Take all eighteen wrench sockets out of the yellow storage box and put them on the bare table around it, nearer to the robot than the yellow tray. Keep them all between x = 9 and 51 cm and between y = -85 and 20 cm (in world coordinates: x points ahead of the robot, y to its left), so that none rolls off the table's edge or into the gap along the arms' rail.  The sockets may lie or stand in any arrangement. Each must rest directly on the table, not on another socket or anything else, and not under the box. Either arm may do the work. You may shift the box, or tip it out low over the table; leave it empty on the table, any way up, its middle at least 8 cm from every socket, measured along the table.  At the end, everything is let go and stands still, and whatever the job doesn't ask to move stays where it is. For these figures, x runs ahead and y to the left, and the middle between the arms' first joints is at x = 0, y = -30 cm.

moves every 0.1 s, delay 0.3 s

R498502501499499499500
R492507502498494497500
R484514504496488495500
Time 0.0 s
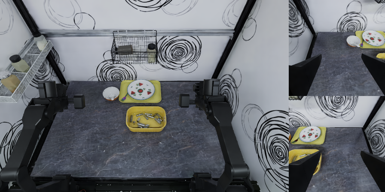C550 R563651375499565576600501501086 L411652374498563578600501502086

R476523505494482493500
R469528506492477491500
R463534504491473490500
R459537501492470489500
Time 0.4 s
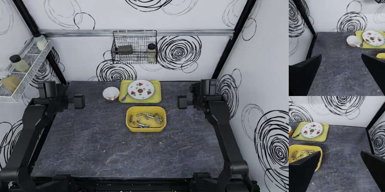C550 R558657376492570571599496515086 L411652374498563578600501502086

R456541497492467489500
R454543493492464490500
R454543488492463491500
R455541484494464492500
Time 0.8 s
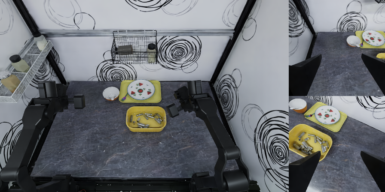C550 R540674376474581553579486559086 L411652374498563578600501502086

R458540481495465494500
R462537479495467495500
R467533478496469497500
R472527479497473498500
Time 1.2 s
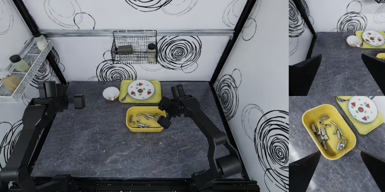C550 R524689371463587532545487588086 L411652374498563578600501502086

R478523481497478499500
R484516486498484499500
R491509491499491500500
R497504496500496500500
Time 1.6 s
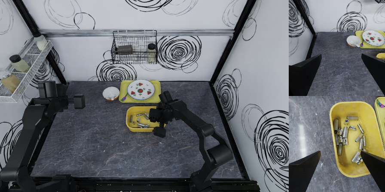C550 R512701362457590510506491599086 L411652374498563578600501502086

hold
hold
hold
hold
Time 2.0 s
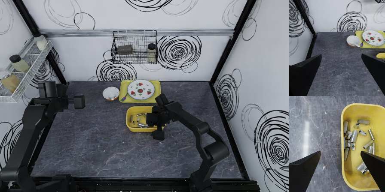C550 R511702360456590507500492600086 L411652374498563578600501502086

hold
R497504502500500500488
R495509504501500500488
R494512503500500500486
R495512503500500500490
R497508501500500500495
R496507501500500500493
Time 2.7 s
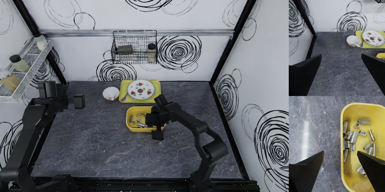C550 R509705361456589508500491600067 L411652374498563578600501502086

R496508501500500500487
R496508501
R496507501500500500490
R496507501500500500486
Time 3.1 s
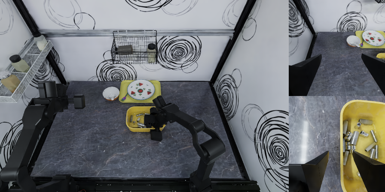C550 R508709362456589508500491600048 L411652374498563578600501502086

R497506501
R497506500
R497505500500499500486
R498506500500500500488
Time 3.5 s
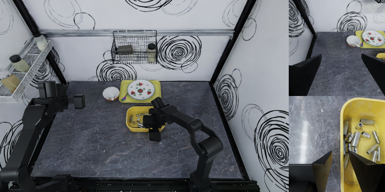C550 R506711362456589508500491600039 L411652374498563578600501502086

R498506501
R498505500
R498504500
R498503500
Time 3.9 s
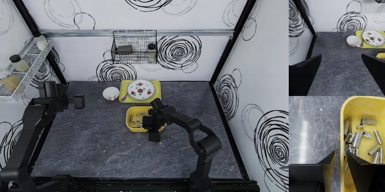C550 R506713363456589509500490600027 L411652374498563578600501502086

R498504500500500500488
R497504500499499500488
R498505501
R498506500
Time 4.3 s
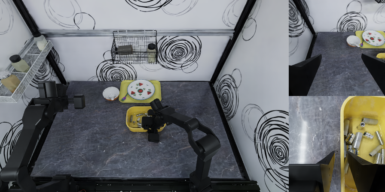C550 R505715363456589509500490600013 L411652374498563578600501502086

R498504500
R497504500
R499503500500500500486
R499501500500501500486
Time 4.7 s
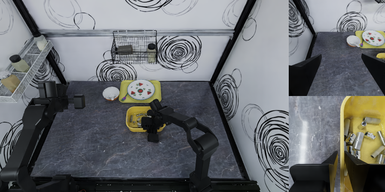C550 R504716363456589508499491600013 L411652374498563578600501502086

hold
hold
hold
hold
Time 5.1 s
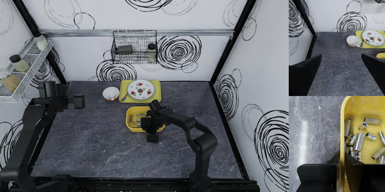C550 R504717363456589508500491600003 L411652374498563578600501502086

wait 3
R500500500500502500498
R499499501500505500498
R497498500498511501498
R497496500497517501498
R496494501496520501498
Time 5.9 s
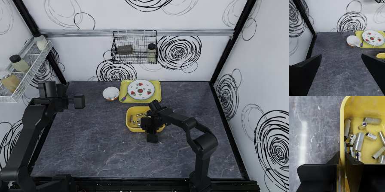C550 R503717363456589509502491600003 L411652374498563578600501502086

R495493502496520501497
R495492502496520502497
R495492502495520502497
R494491502495520503497
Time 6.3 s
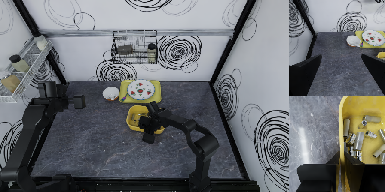C550 R502716363459590515527496596003 L411652374498563578600501502086

R493489502494520504497
R493489502494520505497
R492488502494519505498
R492487502494518506498
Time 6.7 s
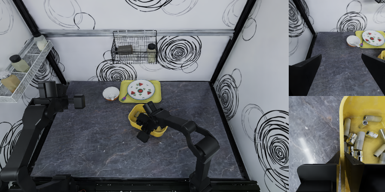C550 R499713363461590520552504585003 L411652374498563578600501502086

R492486502494518507498
R491486502493518508498
R491486502494518509498
R491485502494517509498
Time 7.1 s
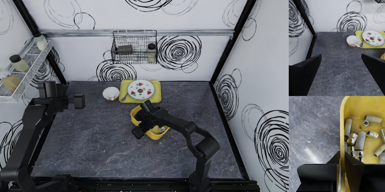C550 R496709364461589522572515568002 L411652374498563578600501502086

R491485501494516510498
R491484502495516511498
R491486501495515511498
R492486502496515512498
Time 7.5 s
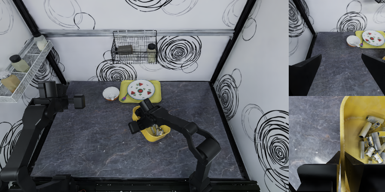C550 R493704365457587525584529546002 L411652374498563578600501502086

R492485502496514513498
R492485502496513514498
R491484502497513514498
R491485501498513515498
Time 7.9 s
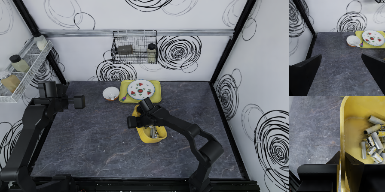C550 R490699366450581530586544526002 L411652374498563578600501502086

R491484501498513516498
R491484502499512517498
R492484502499510518498
R493485502500509519498
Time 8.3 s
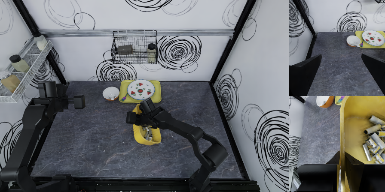C550 R487694367441572537579561508002 L411652374498563578600501502086

R493485501501507520498
R495487502501506520498
R495488502502506520498
R496490501502505520498
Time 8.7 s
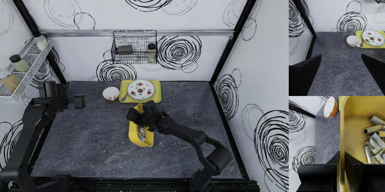C550 R484689368430554546559580496002 L411652374498563578600501502086

R496491500502503521498
R497491501503502520498
R498492500503501520498
R499492501503501519498
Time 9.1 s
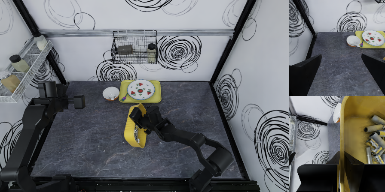C550 R483687368422536551539592494002 L411652374498563578600501502086

R499490500503500517498
R499491501502500512498
R499493501502500508498
R499494501502500504498
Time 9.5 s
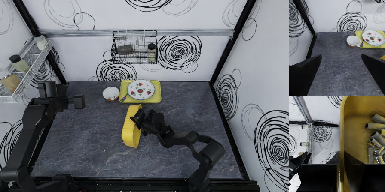C550 R482686368417515554515599496003 L411652374498563578600501502086

R500496500
R500495500
R500495500
R499496500
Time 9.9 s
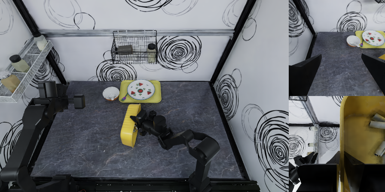C550 R482685369416509554509600497002 L411652374498563578600501502086

R500497500
R500498500
R500497500
hold
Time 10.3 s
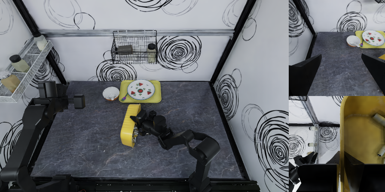C550 R482685369416509554509600497002 L411652374498563578600501502086

hold
hold
hold
hold
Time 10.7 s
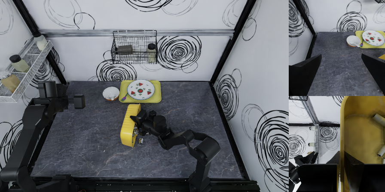C550 R482685368416509554509600497002 L411652374498563578600501502086

hold
R495498502500500501498
R481495507501500504498
R462492511503501508498
R446491511504501511498
R436493507503500514498
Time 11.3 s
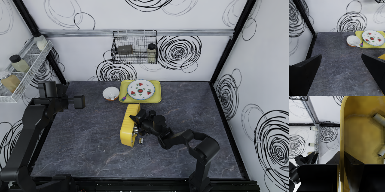C550 R477683370416505554505600499002 L411652374498563578600501502086

R433497500502500516498
R436502492501499516498
R446508487499500515498
R459510485499499512498
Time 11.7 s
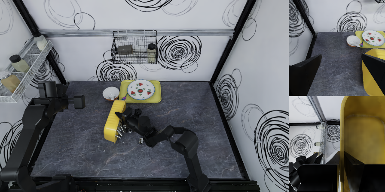C550 R452681372417485554485599504002 L411652374498563578600501502086

R476509490499500507498
R491506497
R498505501
R500505500
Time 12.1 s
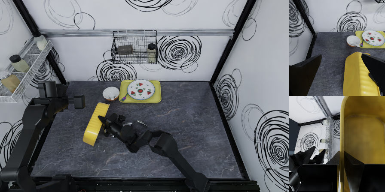C550 R437682367420473553470595503002 L411652374498563578600501502086

R500504500
R501505500
R500505501
R500504501
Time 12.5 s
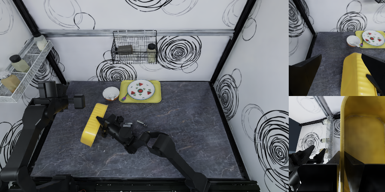C550 R437682367420473554470595504002 L411652374498563578600501502086

hold
hold
hold
R500498499
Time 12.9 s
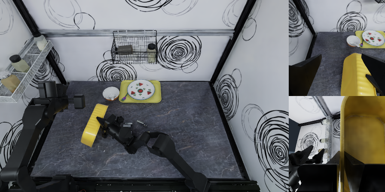C550 R437683367420474554471596503002 L411652374498563578600501502086

R501494499499499499498
R502490500499500495498
R502488500499500492498
R503486498499500489498
R504488498498500486498
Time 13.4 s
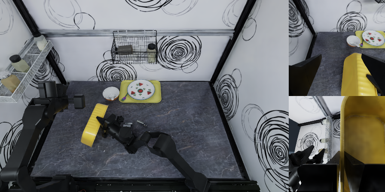C550 R437681367419476554473596502002 L411652374498563578600501502086

R505490497498500483498
R506491497498500480498
R506493497498500479498
R507495497497500479498
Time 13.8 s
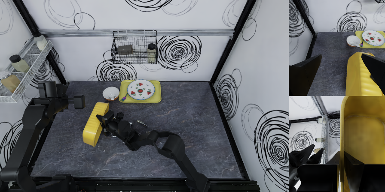C550 R439676366416493554492600500002 L411652374498563578600501502086

R507494497497500480498
R507492497497500480498
R506489497498500481498
R506489497498501481498
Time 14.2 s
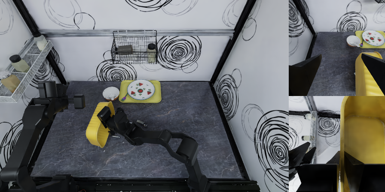C550 R441674364418519553521598497002 L411652374498563578600501502086

R506488497498501481498
R506488497498500480498
R506489497497500479498
R506491497497500479498
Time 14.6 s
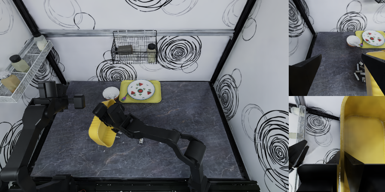C550 R443669363426542553546589494002 L411652374498563578600501502086

R505493498498500483498
R504497499499500487498
R502499500499500494498
hold
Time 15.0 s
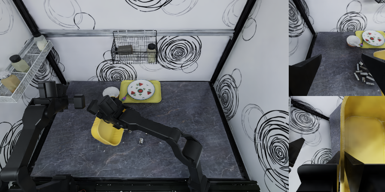C550 R446665362440562550568572492002 L411652374498563578600501502086

hold
hold
hold
hold
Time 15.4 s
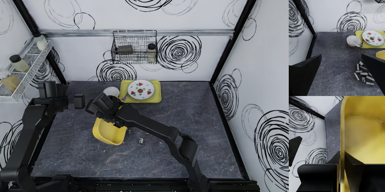C550 R446665361443566550572569491002 L411652374498563578600501502086

R504502503501501499498
R516507510502501495498
R533516520503501490498
R551524528504501486498
R567533531505501482498
R579537529505501479498
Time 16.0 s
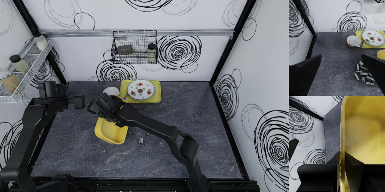C550 R452667365448568552576564492002 L411652374498563578600501502086

R589541524503500477498
R595544515500499475498
R598545505498499475498
R595545494496498476498
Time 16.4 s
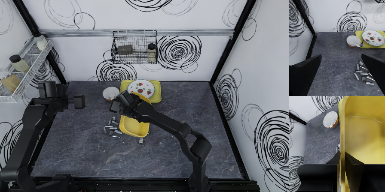C550 R483681377468576556591542495002 L411652374498563578600501502086

R590543485495498478498
R581540477494497481498
R569534474493497484498
R555529474493497487498
